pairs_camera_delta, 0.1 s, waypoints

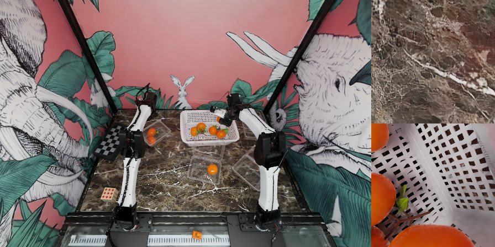R 232 -23 1005, -19 19 96, 43 -87 25, 47. L -267 -30 1054, -37 26 89, 73 -50 46, 79. Camera 882, 1 -64 -77

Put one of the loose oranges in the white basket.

R: position x=-2 y=+9 z=+29 rotation rx=-0.6 ry=-2.0 rz=-1.6 grip=-6 | L: position x=-1 y=+0 z=+0 rotation rx=+0.0 ry=+0.2 rz=+0.2 grip=+1
